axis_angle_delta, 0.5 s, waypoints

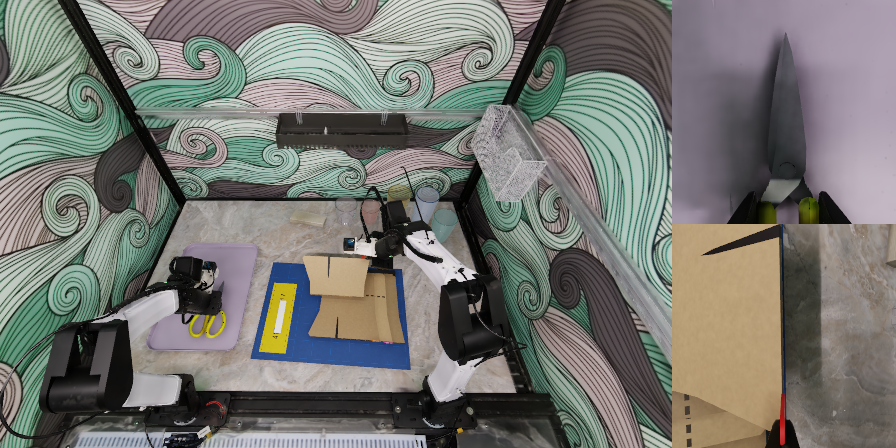R 380 -156 134, 31 40 -86, 95 -6 32, 2. L 271 313 32, 34 -1 -94, -5 -100 -1, 34. Camera -127 -68 887, 65 1 -76, 1 -100 0

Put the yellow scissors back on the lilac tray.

right position: 0.0 0.0 0.0; gripper: 0.0
left position: 1.6 0.0 -0.4; rotation: -0.01 -1.00 0.00 4.1; gripper: 2.0
